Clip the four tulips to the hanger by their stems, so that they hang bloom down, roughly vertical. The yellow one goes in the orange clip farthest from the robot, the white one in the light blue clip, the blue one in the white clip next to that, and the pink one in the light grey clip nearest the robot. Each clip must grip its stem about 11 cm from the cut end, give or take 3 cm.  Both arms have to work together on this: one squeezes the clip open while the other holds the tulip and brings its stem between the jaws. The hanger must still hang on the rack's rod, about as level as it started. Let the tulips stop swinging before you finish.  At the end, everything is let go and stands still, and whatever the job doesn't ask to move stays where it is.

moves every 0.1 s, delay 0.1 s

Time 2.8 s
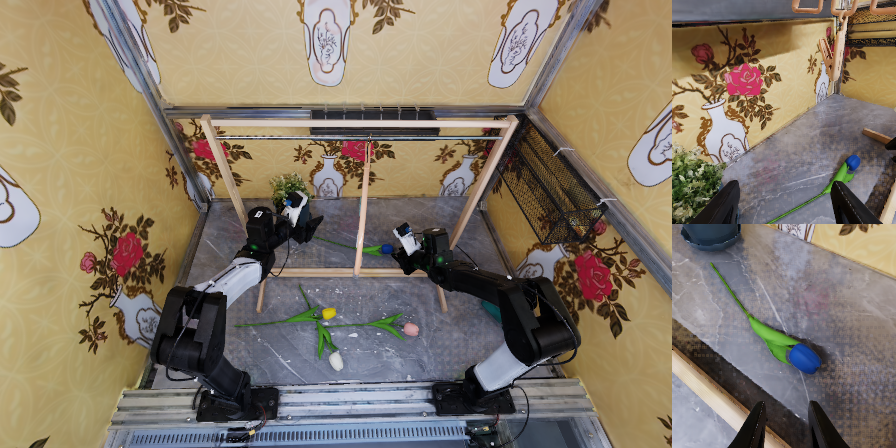C550 R543703386454562564579496561030 L483660395571509570570511429066

R461505514495481497500 L536479517504521499500
R460507514494481497500 L536479517504522499500
R467507511495484498500 L530482513503519499500
R466509510494483498500 L528483513503520499500
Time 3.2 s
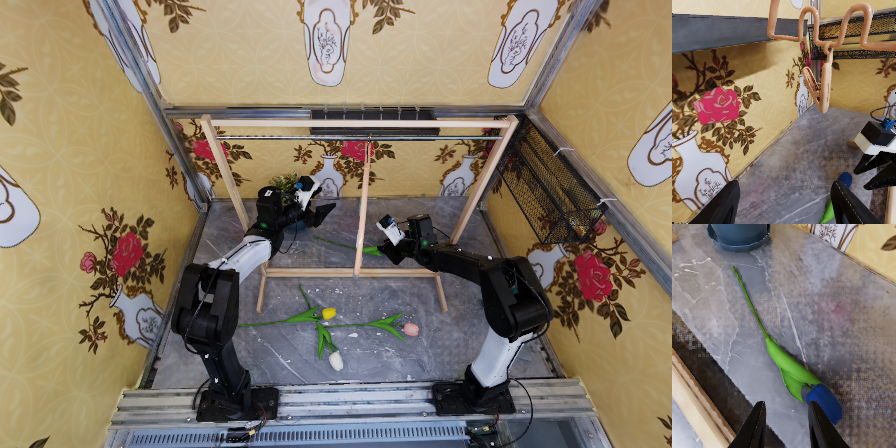C550 R532704393447565554568495573030 L493654403582505557556513418066

R465510510493483497500 L527483513503522499500
R471507508495486498500 L521486510503518499500
R469509506494485498500 L516488509503519499500
R470511505493485498500 L513489507503521499500
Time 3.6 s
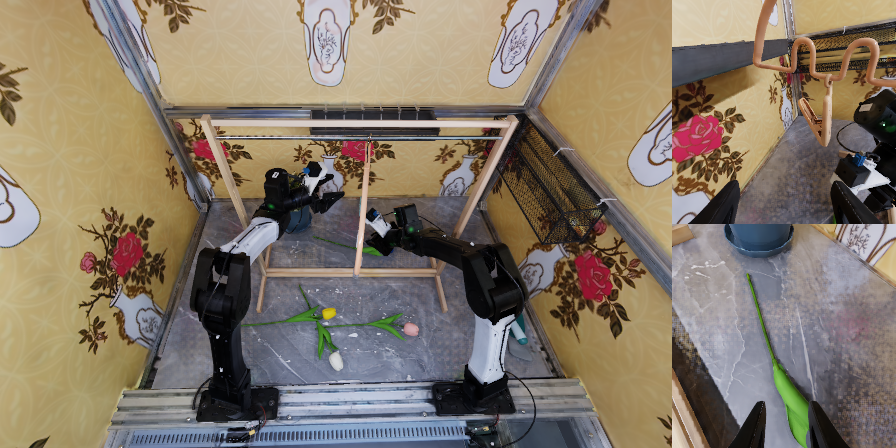C550 R525705398443567547560496580030 L499650408590502544543515411066

R474509506495487499500 L510489507503518499500
R475511503495487499500 L505495501501512500500
R478512498494487499500 L500500496499507500500
R476510502495488499500 L499499498499504500500
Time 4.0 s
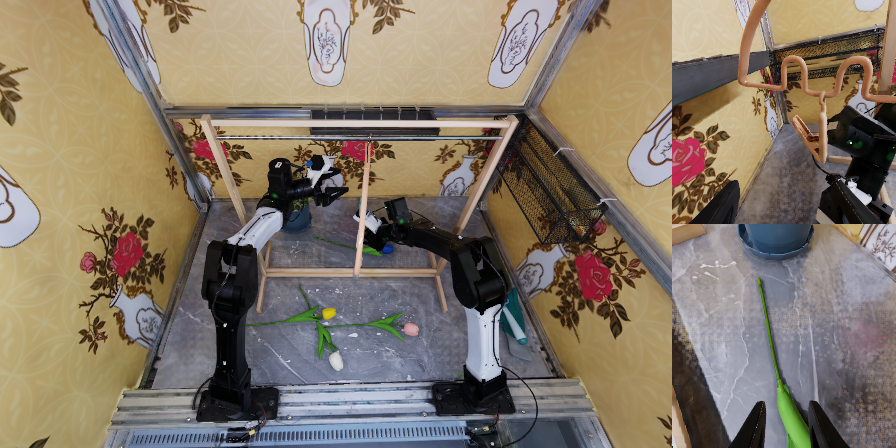C550 R518707403439570539551497586030 L503647410595500530530518406066

R481509499495490499500 L499498500
R483509496495491500500 L498498501
R485508495495491500500 L498499502
R485508497495491500500 L499501502
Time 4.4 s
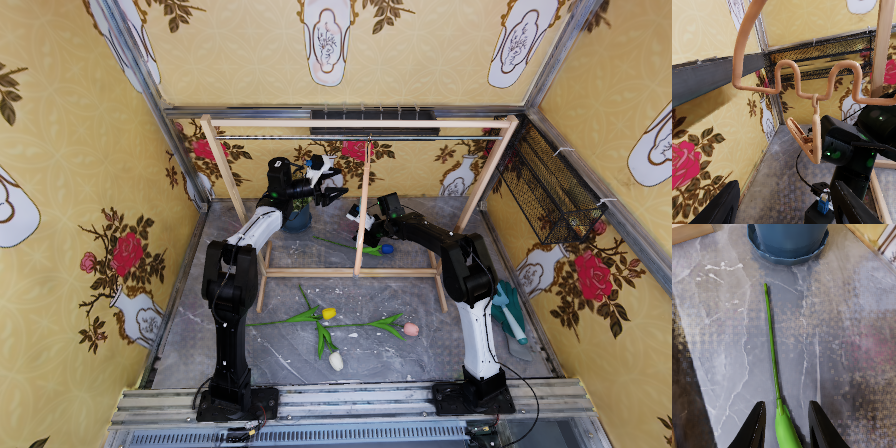C550 R514709405438571533545497589030 L503647409596500528527518405066

R486508496496492500500 L500502502
R486508495496492500500
R486509494495492500500
R486508496496493501500
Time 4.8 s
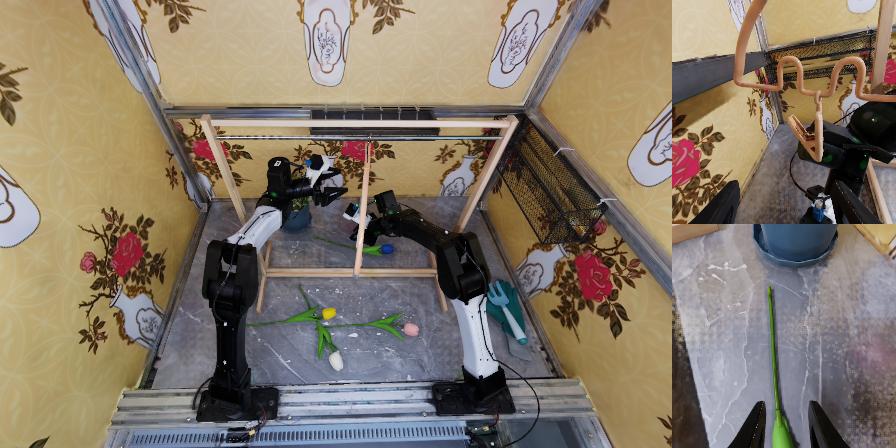C550 R511710407437571530541498591030 L502647410596500527527517405066

R489507495496494501500
R492506492496495501500
R493505492496496501500
R493504493497496501500
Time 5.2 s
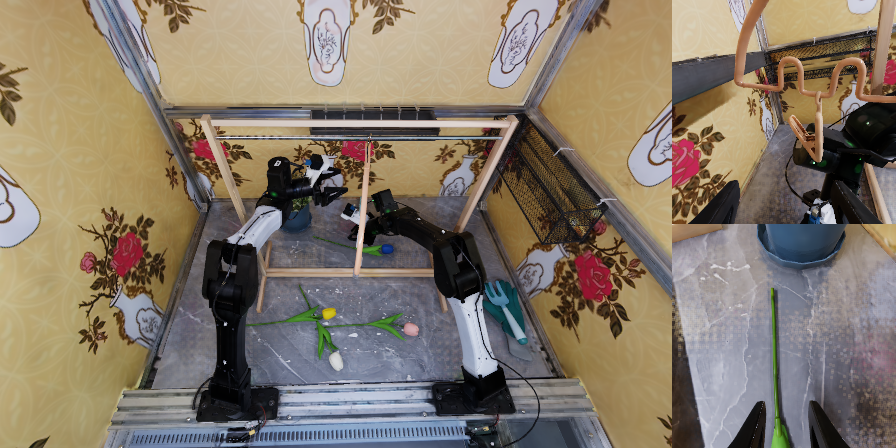C550 R510711407436572528538499592030 L502647410596500527527517405066

R493504494497496501500
R493504494497497501500
R494504494497497501500
R496503495498498501500
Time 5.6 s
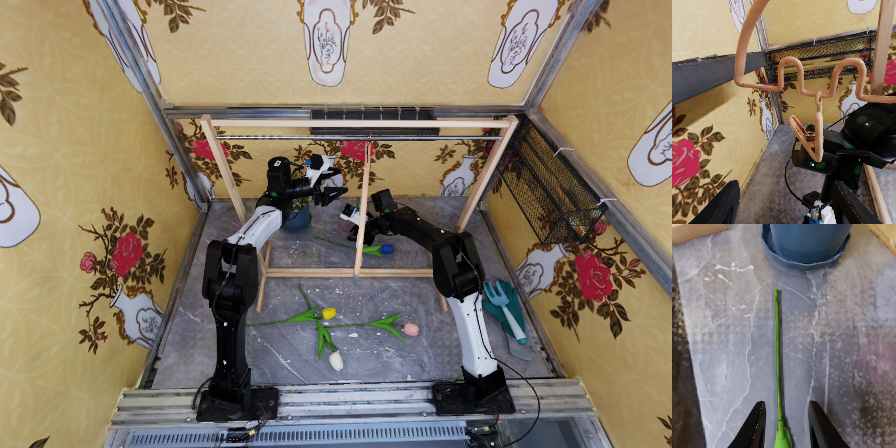C550 R509711407435572525536500593030 L502647410596500527527517405066

R498501498
hold
hold
hold
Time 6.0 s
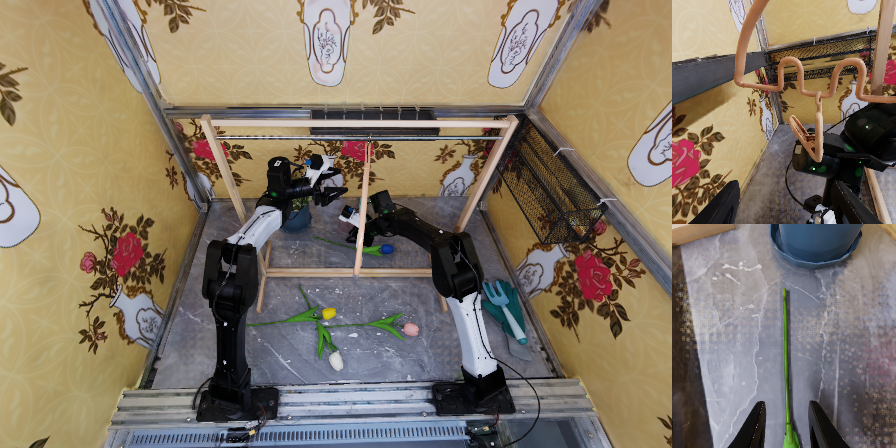C550 R508712405434572523535502594030 L502647410596500527527517405066

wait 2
R498512502500498500494
R494524502500496500494
R494530502500495500500
R496530501500496500500
R496521501502497500500
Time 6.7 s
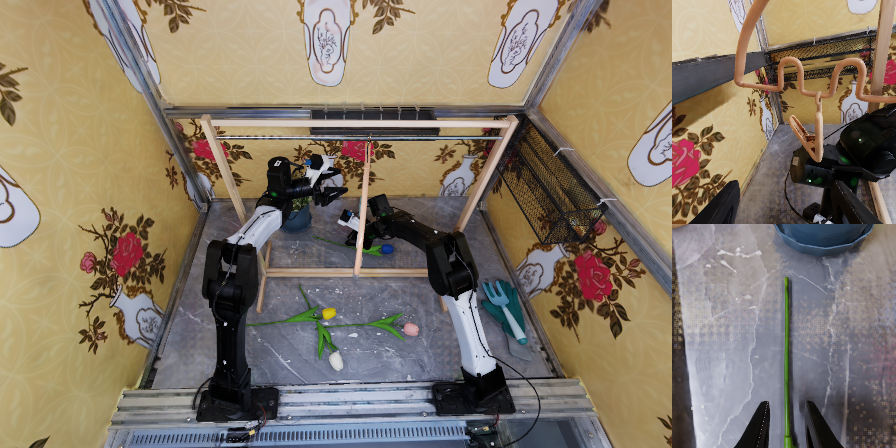C550 R507719405434573520532503595025 L502647410596500527527517405066

R496513503503498501500
R497509502503499501500
R497511500
R498512499
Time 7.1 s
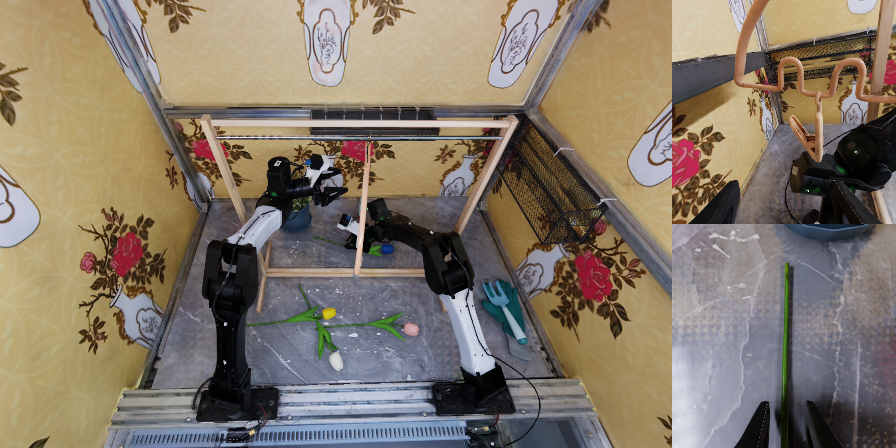C550 R507723406434572520531502595025 L502647410596500527527517405066

R499515497
R500514496499500500492
R501512495499500500492
R501509495
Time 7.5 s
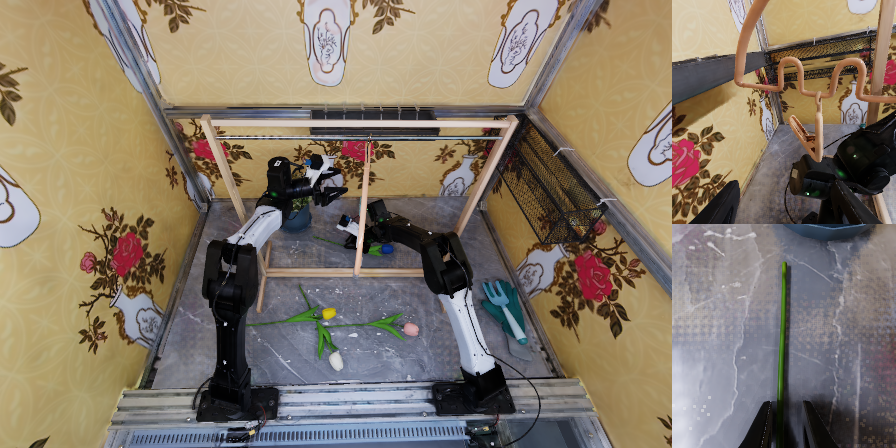C550 R506725407433572521531501595020 L502647410596500527527517405066

R501508495
R501508495
R501508495
R502508495498500499483
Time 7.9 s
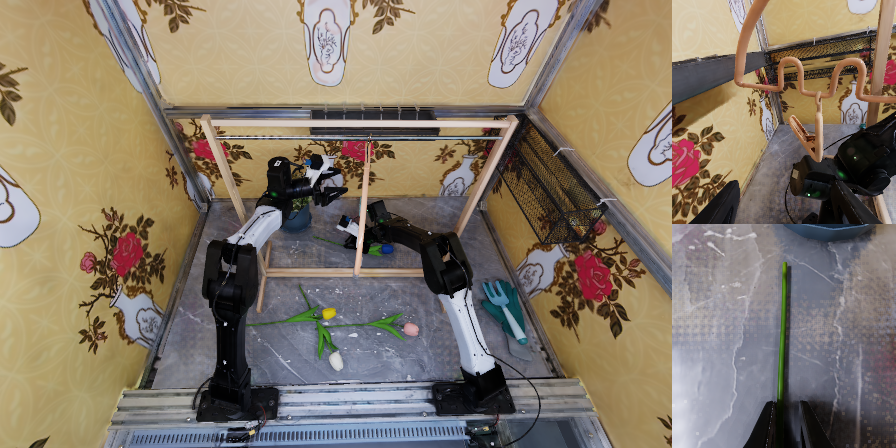C550 R506725407432571521530500595018 L502647410596500527527517405066

R502508494498500498483
R504507496498501497495
R505507497498502497500
R505507497498502497500
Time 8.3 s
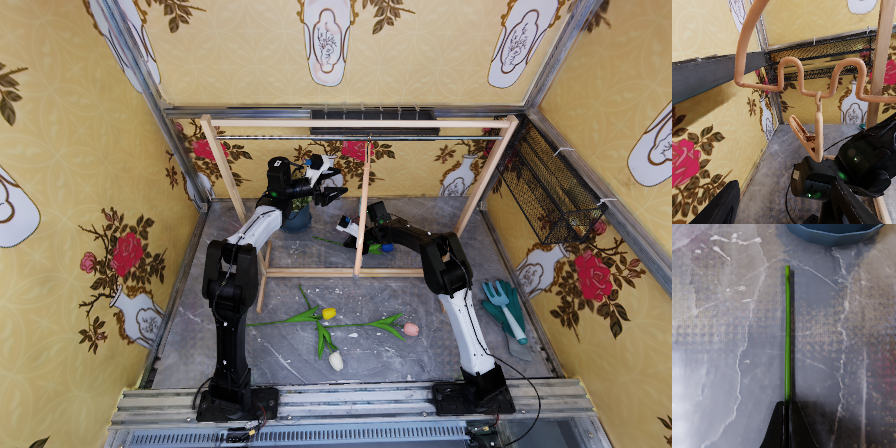C550 R505725407431569521529501596004 L502647410596500527527517405066

R505507497498501497500
R504497497498501497497
R504487496497501497497
R504465498498501497497
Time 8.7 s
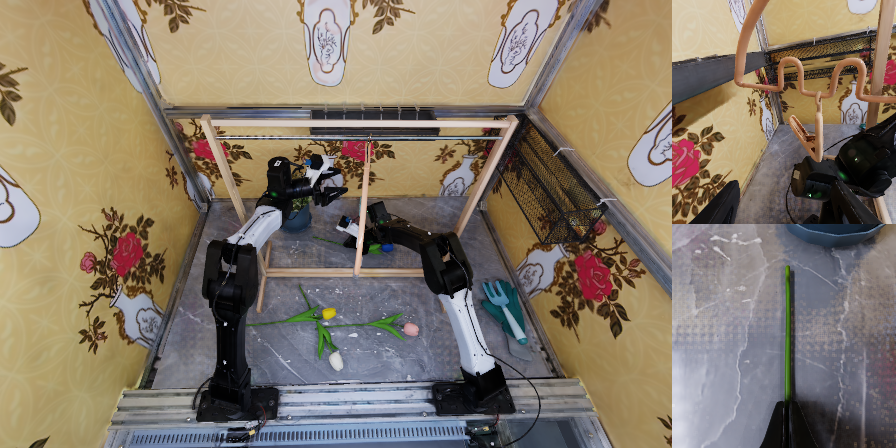C550 R505725407431569521529500596004 L502647410596500527527517405066

R503444498498501498497
R502446500
R499451503503500501497
R496456507506500503497
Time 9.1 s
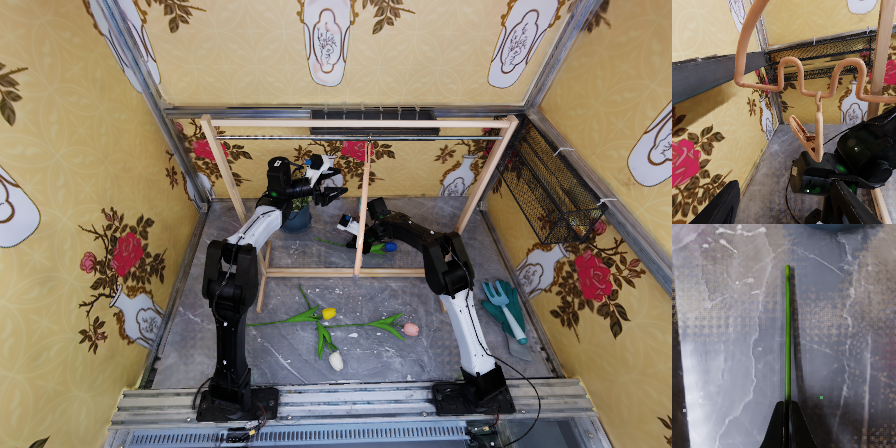C550 R508723404436575516531507595004 L502647410596500527527517405066

R494458510508499505497
R492457513509499506497
R492457513510499506497
R492460513510499506497
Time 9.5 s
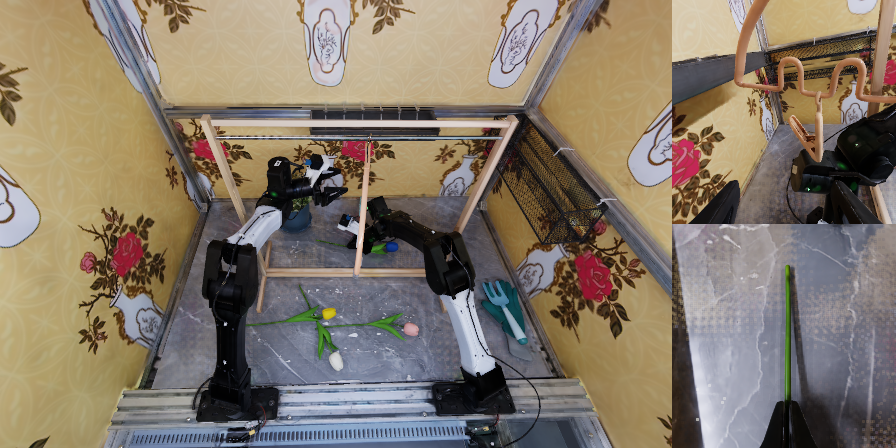C550 R508721403437576515531508595004 L502647410596500527527517405066

R494469510508499505497
R495483507505499504497
R497497503
R499506499
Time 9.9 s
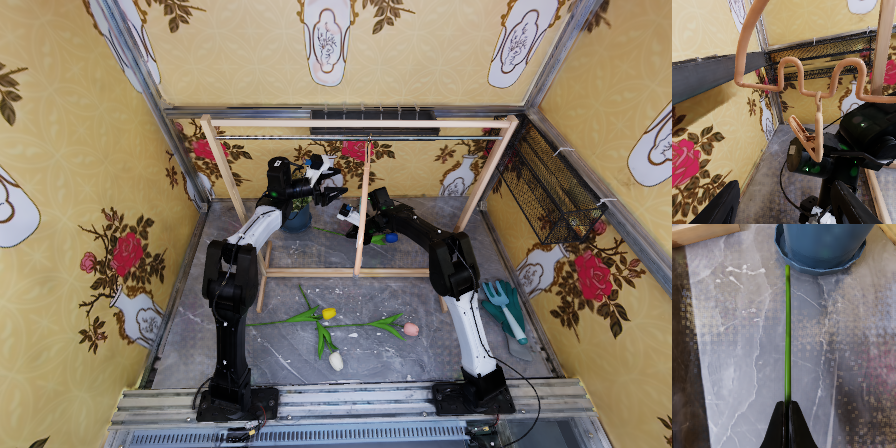C550 R506710406434572521531501595004 L502647410596500527527517405066

R499507498
R500508498
R501508498
R501508498
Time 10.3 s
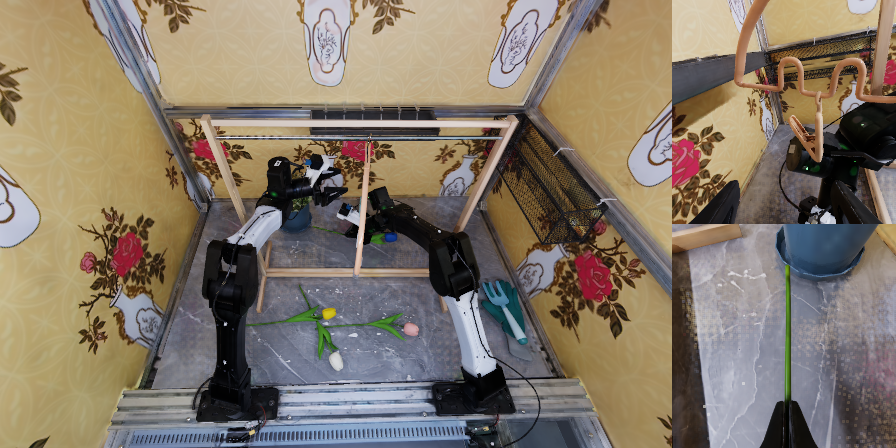C550 R506710407433571521530500595004 L502647410596500527527517405066

R502509498
R502509498
R502509498
R501508498
R501506499
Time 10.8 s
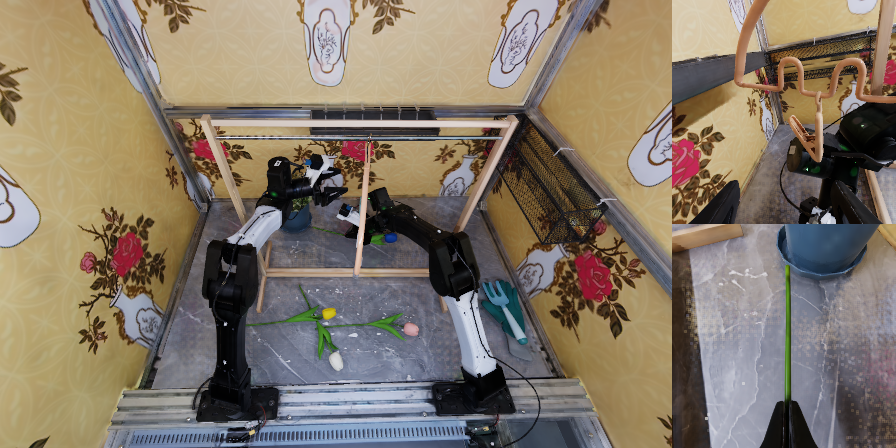C550 R506710406433571521530501595004 L502647410596500527527517405066

R501505500
R501504500
R500504500
R500504500
R500503500
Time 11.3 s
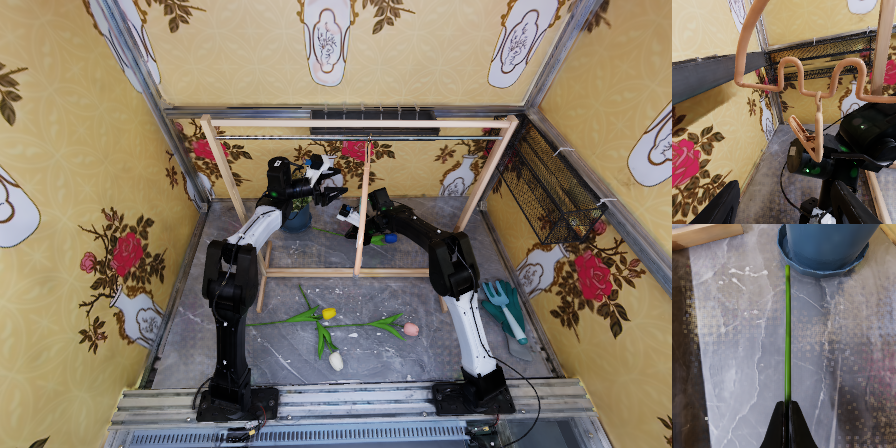C550 R506711406433571520530501595004 L502647410596500527527517405066

hold
hold
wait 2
R511502510500508499497
R521505520499516499497
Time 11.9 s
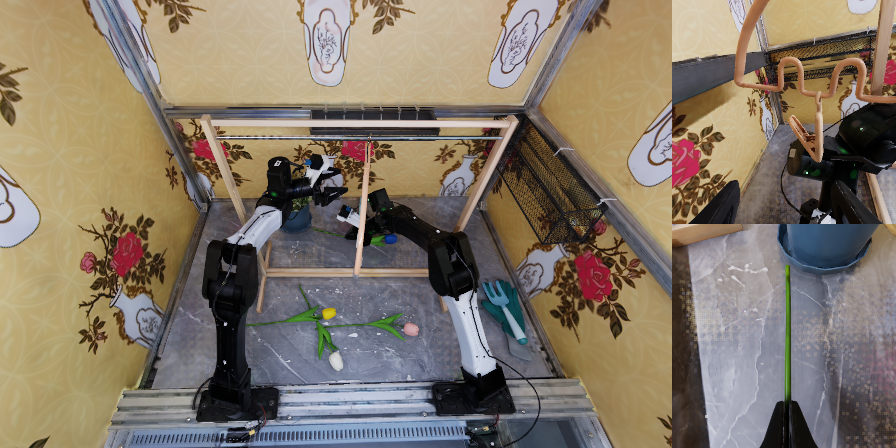C550 R506712406433571520530502595004 L502647410596500527527517405066

R530505527499523498497
R537500532499528498497
R540495535501530499497
R539490535503531499497
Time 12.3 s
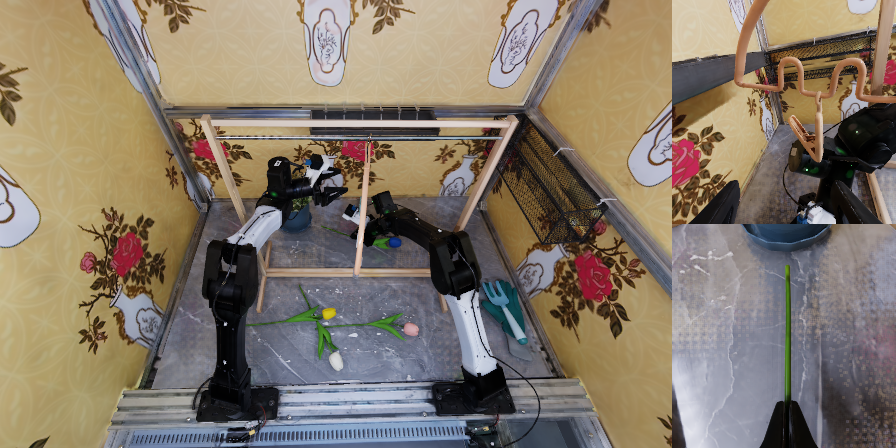C550 R513717411439574528546504589004 L502647410596500527527517405066

R538483534504531500497
R537475534506531500497
R538468534507531501497
R540463533508532501497
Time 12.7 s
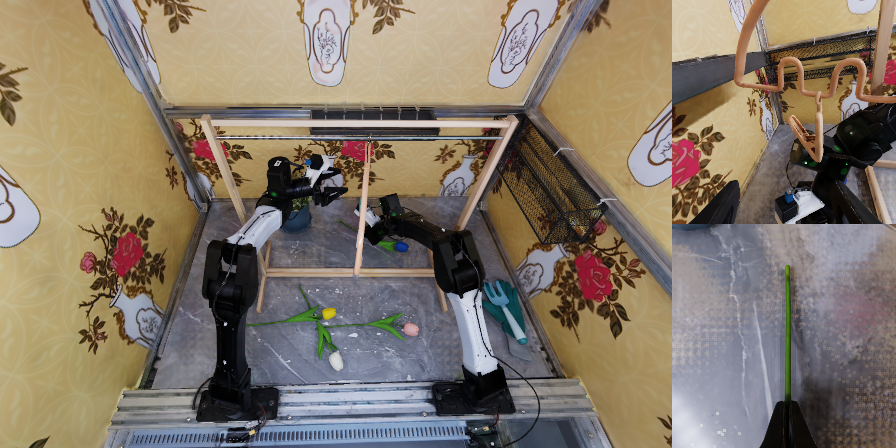C550 R523722418451577541568505573004 L502647410596500527527517405066

R541467532509532501497
R542473532509532501497
R535491527508526501497
R528505522508521501497
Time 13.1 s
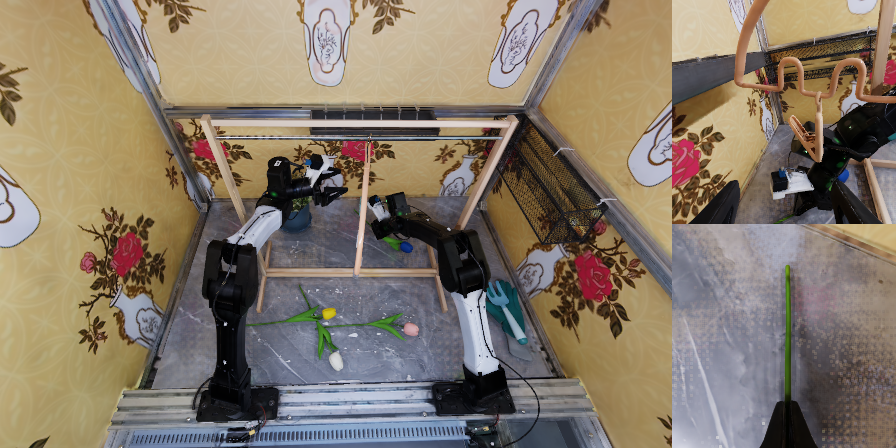C550 R533720424465576554585503552004 L502647410596500527527517405066

R519508517507515501497
R513511513506511501497
R509513512505508500497
R508509509504506500497
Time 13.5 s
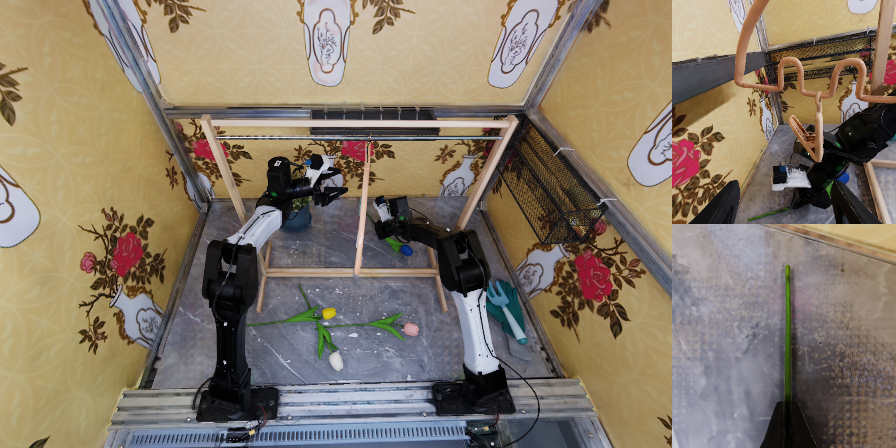C550 R537724427470574561591502542004 L502647410596500527527517405066

R508506506502505500497
R508504503501505499527
R508504503500505499527
R508504503500505499519
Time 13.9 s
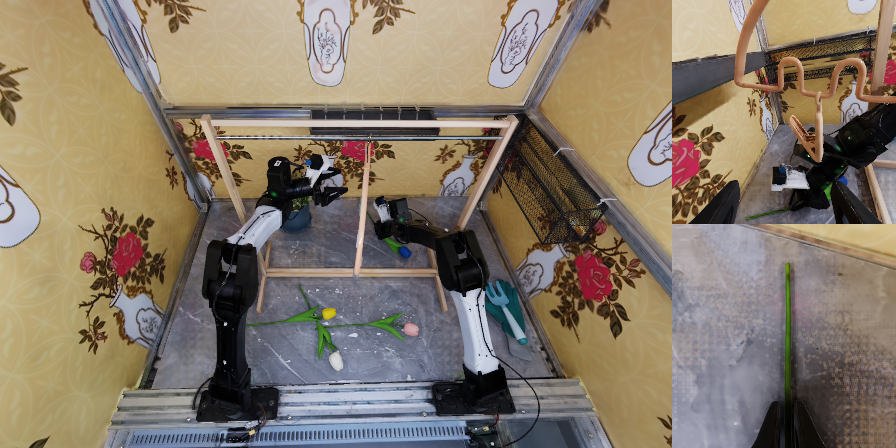C550 R537725429470572563591501541029 L502647410596500527527517405066

R508503503501504499500
R507501503501503499500
R505502502
R504491501
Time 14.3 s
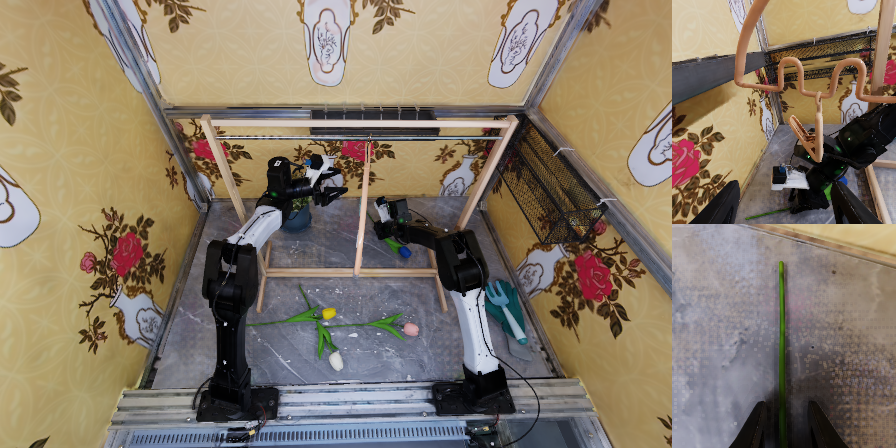C550 R539725429473572564592501539029 L502647410596500527527517405066

R503480501
R501463500
R501446500
R500447500
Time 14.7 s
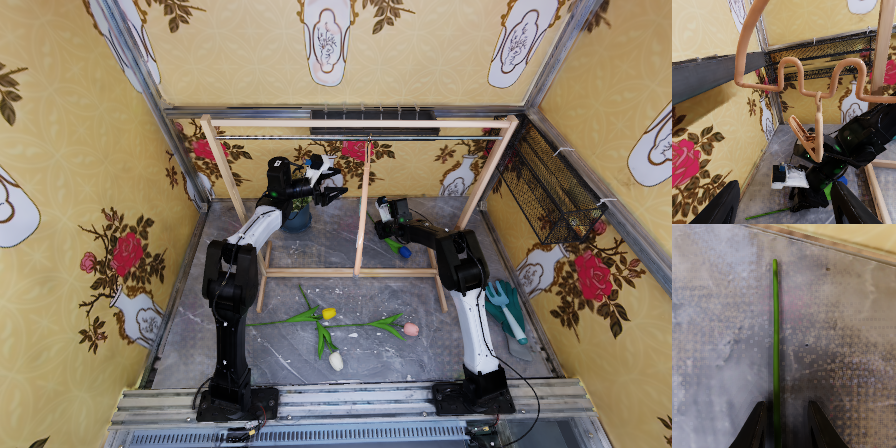C550 R539725429474574562592501538029 L502647410596500527527517405066

R499449503503500501500
R498456504505499502500
R497463504505499502500
R497466503505499502500
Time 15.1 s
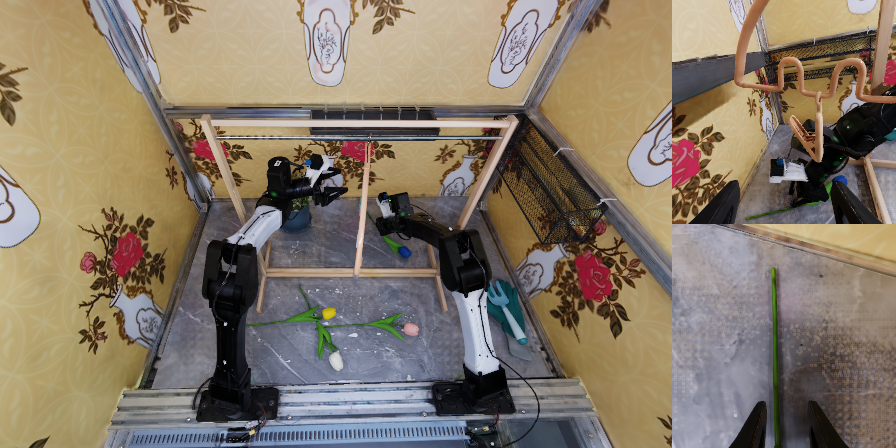C550 R540721428475575561593501537029 L502647410596500527527517405066

R496466504505499502500
R496467505505499502500
R497474505505499501500
R498486503503499501500
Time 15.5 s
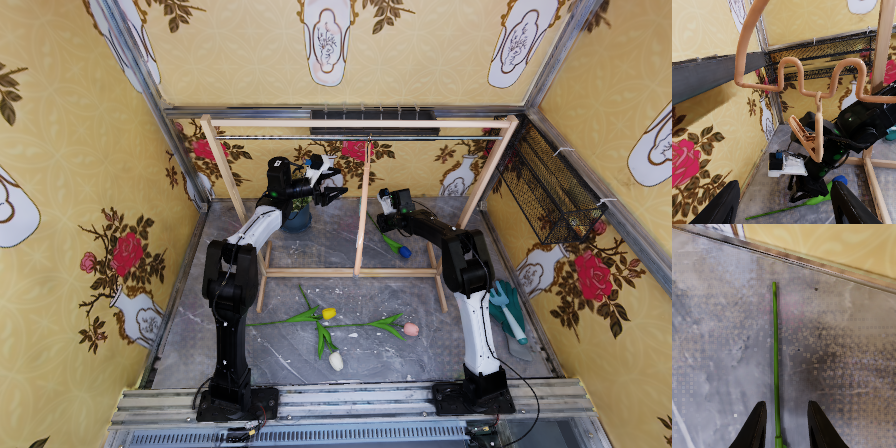C550 R540714429474573563593500537030 L502647410596500527527517405066

hold
R499506499
R499507499
R499507499
R499507499
R499507499
R499506499
R500506499
R500506499
R500506499
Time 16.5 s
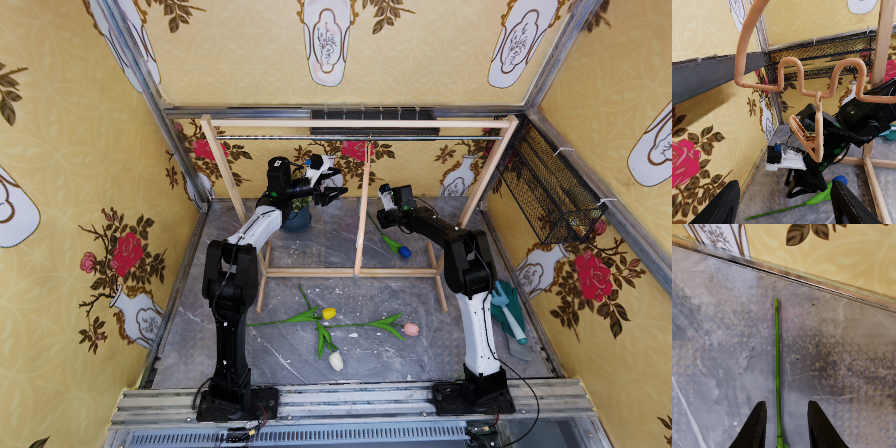C550 R539710430473571565593500538030 L502647410596500527527517405066

R487510495500497499500 L500500493
R473514490501495499500 L500500487
R462519485502492499500 L500500481
R466518486501493499500 L500496483
R464515486502493499500 L500490480
R465512487504493499500 L500489478503500500500
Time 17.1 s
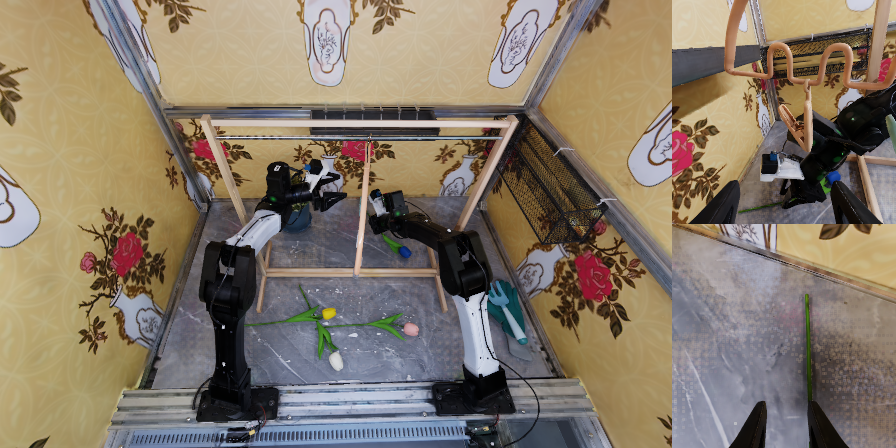C550 R529714426468571563589500545030 L502649406596501527527515405066

R461514484504492499500 L500493475
R471513488503494499500 L501493481
R467509487503494499500 L501493488
R466509486504494500500 L501495493
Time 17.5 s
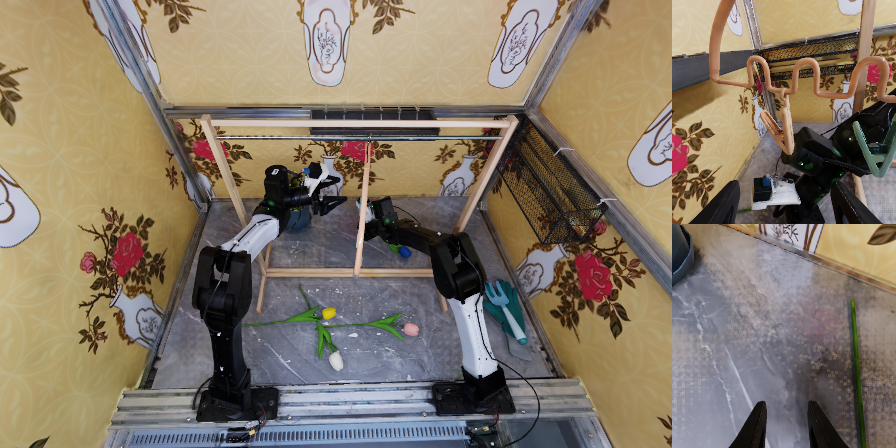C550 R520715422463569563586499551030 L502648401596501527526515405066

R462511483504493500500 L500498495
R470511485503494499500 L500498495
R468507485503494499500 L500498495
R468504484504494500500 L501497495
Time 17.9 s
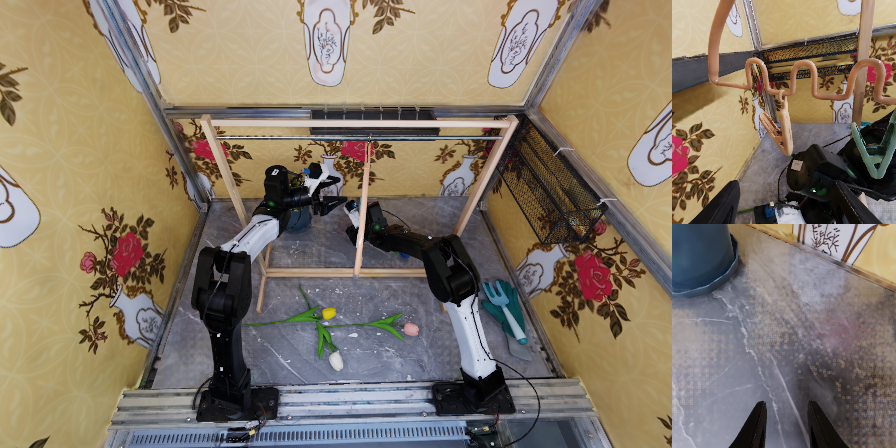C550 R509716417457566562581498558030 L502648401596501527527516405066

R463503481505493501500 L501496496
R471505484503495500500 L500497498
R470501482504494501500
R470496482506494501500
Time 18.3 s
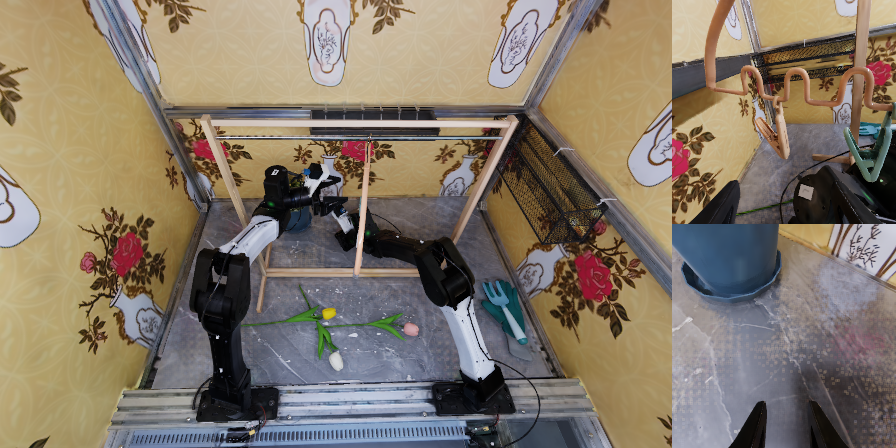C550 R498715412452563561577497564030 L502647400596501527527517405066

R466494478507493502500 L499502501
R473493483505495502500 L499502501
R472487480507494503500
R473481478508493503500
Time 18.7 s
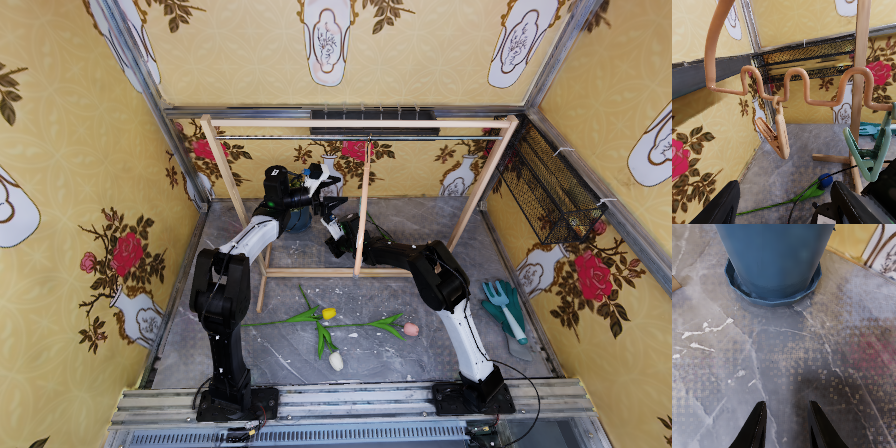C550 R489716406446560559572495570030 L502647400596501527527517405066

R471478472510492504500
R476474479509494504500
R476465476511493505500
R478461474513493506500
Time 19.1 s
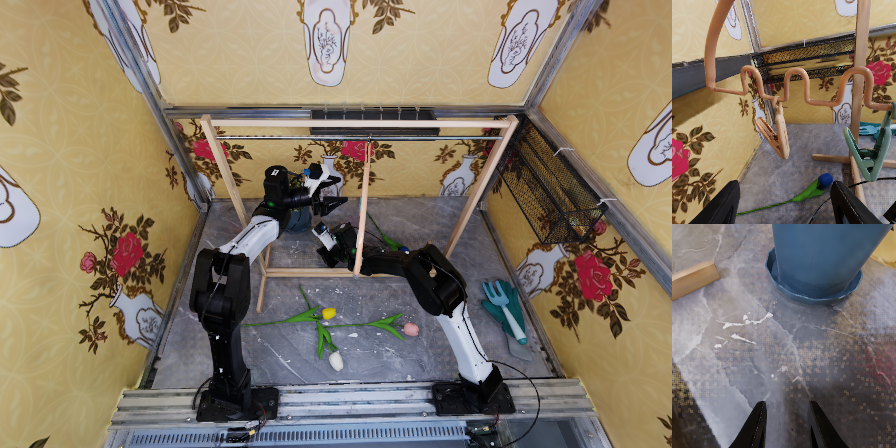C550 R482717397442558556566493575030 L502647400596501527527517405066

R478461467513492506500
R481466475511494506500
R483470472511493504500
R487474469511493503500
